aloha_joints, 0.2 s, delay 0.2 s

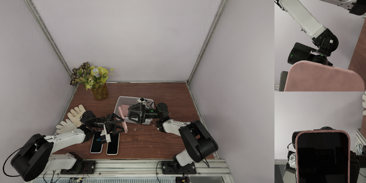R joints 25 87 32 62 -65 99, 240 -18 244, -1 100 4, -4 4 -100, 93. L joints -31 74 23 56 67 73, 168 24 242, -14 -99 4, -20 -1 -98, 79. Camera -132 -70 871, 66 1 -75, 0 -100 -2
[-0.547, 1.292, 0.409, 0.986, 1.170, 1.269, 0.84, 0.436, 1.516, 0.564, 1.074, -1.142, 1.724, 0.99]

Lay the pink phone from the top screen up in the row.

[-0.547, 1.292, 0.409, 0.986, 1.170, 1.269, 0.64, 0.612, 1.530, 0.564, 1.076, -0.926, 1.685, 0.99]
